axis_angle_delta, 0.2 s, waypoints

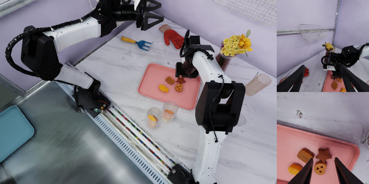R 390 26 51, 19 15 -97, 62 -79 0, 53. L 360 202 344, 70 -72 -1, -72 -70 2, 83. Camera -89 -114 716, 33 33 -88, 68 -73 -2

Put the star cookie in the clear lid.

right position: 0.2 0.2 -1.6; rotation: -0.32 0.70 0.64 0.2; gripper: 5.4
left position: 0.0 0.0 0.0; gripper: 8.4
